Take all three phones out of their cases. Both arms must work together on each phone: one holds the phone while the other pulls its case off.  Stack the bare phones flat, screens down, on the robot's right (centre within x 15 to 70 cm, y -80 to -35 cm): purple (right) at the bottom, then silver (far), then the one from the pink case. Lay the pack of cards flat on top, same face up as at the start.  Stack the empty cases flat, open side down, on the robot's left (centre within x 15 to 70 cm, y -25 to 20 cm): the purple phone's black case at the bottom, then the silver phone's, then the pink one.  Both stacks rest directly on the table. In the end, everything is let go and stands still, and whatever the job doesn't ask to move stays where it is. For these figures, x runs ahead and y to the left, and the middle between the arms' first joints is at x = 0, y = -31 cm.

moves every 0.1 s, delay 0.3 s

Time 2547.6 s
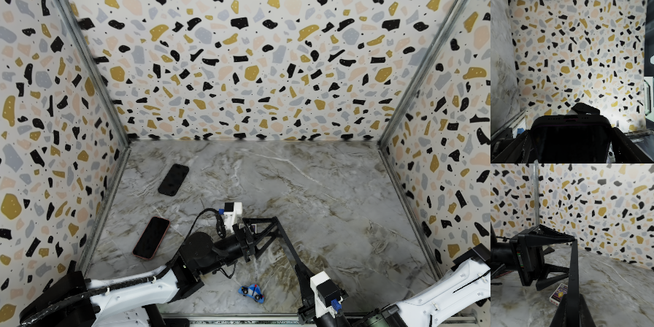C549 R529645304458497591590489541008 L520651330591489540490401494074

R488499488496493502493 L508495504
R487499488496493502493 L509494505
R487499488496493502493 L510494505501501499490
R487498488496493503493 L510493506
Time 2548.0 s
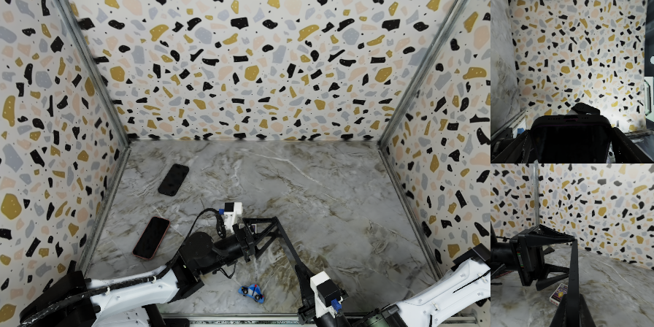C549 R529645304458497591590489541008 L520651330591488540490401494074

R487498488496493503493 L510492506501502499490
R486498487496493503493 L509492505
R486498487496493503492 L509492504
R486498487495492503492 L508493504
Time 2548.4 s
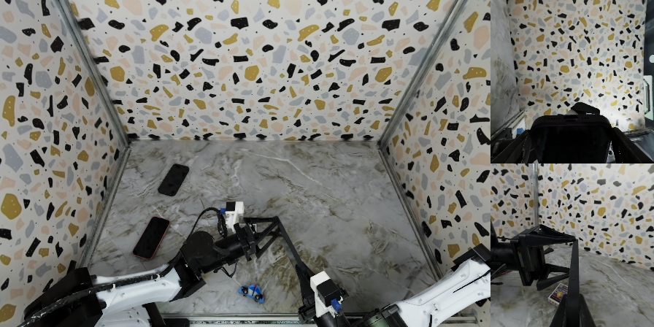C549 R530646304459497591590488541009 L521651330591488539489401493074

R486498487495492503492 L507493504
R486499487495492504492 L507493504
R485499486495492504492 L507494504
R485499486495492504492 L507493504
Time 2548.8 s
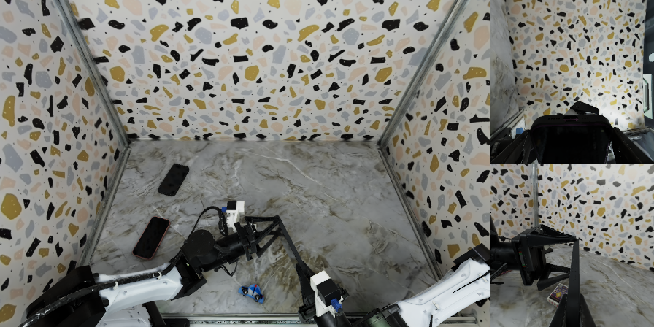C549 R530645304459497591591487541009 L521651331592487538489401493074

R485499486495492504492 L507494504
R485500486495492504492 L507494504
R485500486495492504492 L507494504
R486500487495492504492 L507494504
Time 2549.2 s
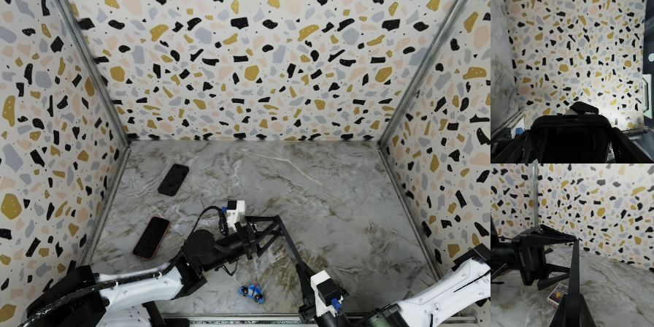C549 R530645304459497591590487541009 L522651331592487538489401493074

R486500487495492504492 L507494504
R485500486495492504492 L507495504
R485501486495492504492 L507495504
R485501486495492504492 L507496504
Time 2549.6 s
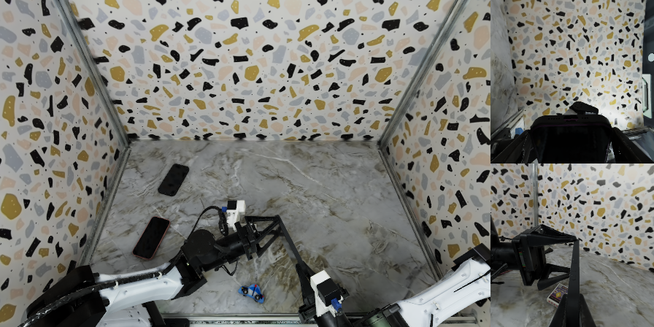C549 R530645304459497591590487541009 L522651331592487538489401493074

R486501487495492504492 L507496504
R486501487495492504492 L507496504
R486501486495492504492 L507496504
R486502486495492504492 L507496504
R486502487495492504492 L507496503
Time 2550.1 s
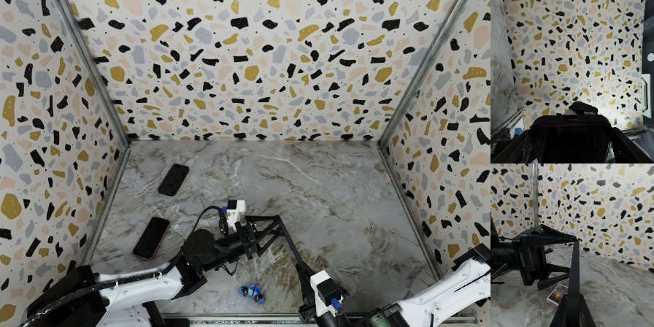C549 R530645304459497591590487541009 L522650331592486538488401493074

R486502487495492504492 L507496503
R486502487495492504492 L506496504
R486502487495492504492 L506496504
R486502487495492504492 L508496504
R486502487495492504492 L509497505
R486502487495492504492 L510496506
R485502486495492504492 L511496507500501501490
R485503486495492505492 L512496507
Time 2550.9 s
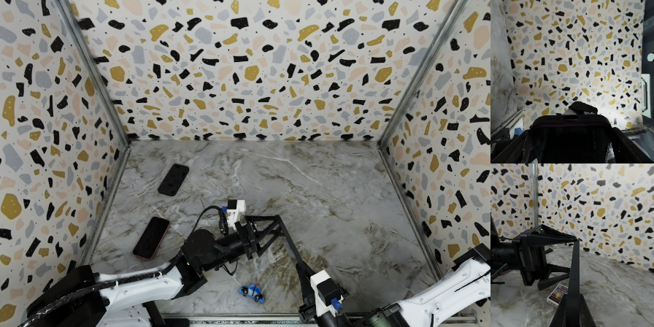C549 R530645304459497591590487541009 L522650331592486537488401493074

R485503486495492505492 L512495507500501501490
R484503485495492505492 L511496506
R484503484495491505492 L510496505
R483504484495491505492 L510496504
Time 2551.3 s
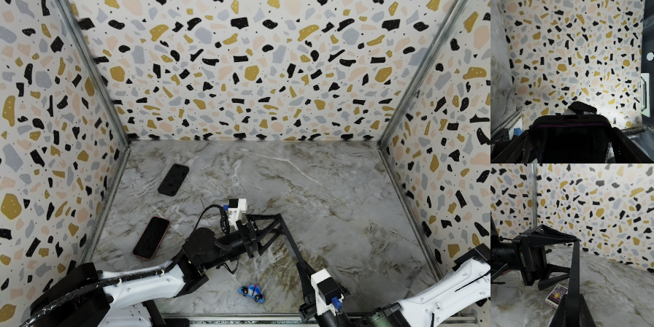C549 R530644305460497591591486540009 L523650331592486537488401493074

R483504484495491505492 L510497504
R483505484495491505492 L510497504
R484505484495491505492 L510497504
R484505484495491505492 L510497504
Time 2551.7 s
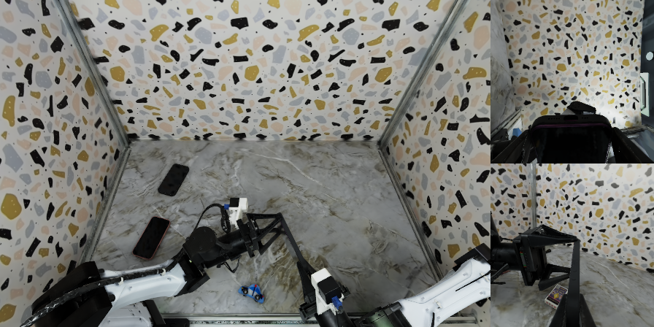C549 R530644305460497592591486539009 L523650332592485536487401493074

R484505484495491505492 L510497504
R484505484495491505492 L509497504
R484505484495491505492 L509498504
R484505484495491505492 L509498504
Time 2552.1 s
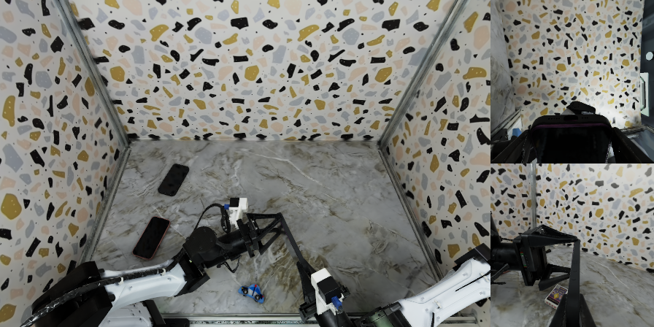C549 R530644305460497592591486539009 L523649332592485536487401493074

R484505484495491505492 L509498504
R484505484495491505492 L509498504
R484505484495491505492 L511497505
R484505484495491505492 L512497506500501501490
R484505484495491505492 L513496506
R484505484495491505492 L514496506
R483505483495491505492 L514495506500501501490
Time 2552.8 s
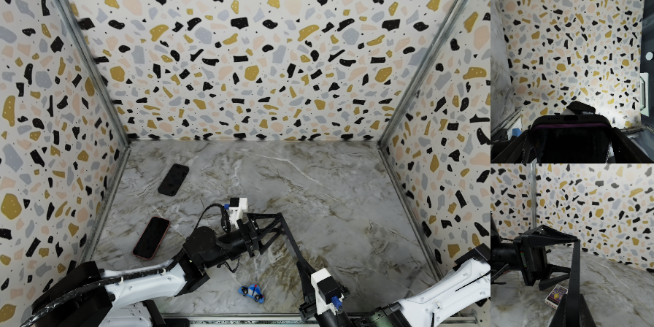C549 R530644305460497592591486539009 L523649332592485536487401493074

R483505483495491505492 L515495506
R483506483495490505492 L514495506
R483506482495490505492 L512496505
R482506482495490505492 L511496505
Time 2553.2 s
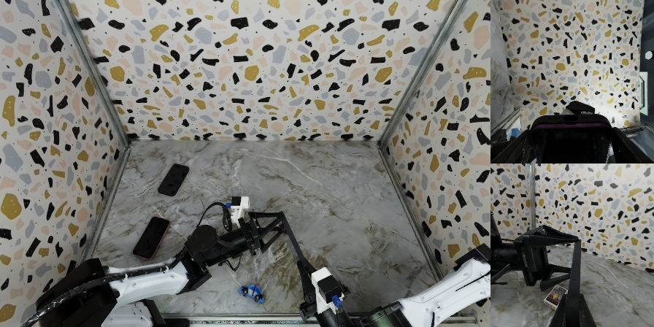C549 R531644305461497592591486539009 L524649332592485535486401493074

R482506482495490505492 L511496504
R482506482495490505491 L511496504
R482506482495490505491 L510496504
R482506482495490505491 L510496504
R482506482495490505491 L510496504
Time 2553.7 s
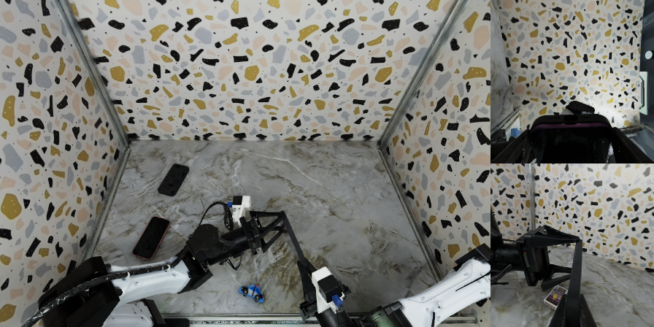C549 R531644305461497592591487539010 L525649333593485535486401493074

R483506482495490504491 L511496504
R483506482495490504491 L510496504
R483506482495490504491 L510496505
R483506482495490504491 L510496504
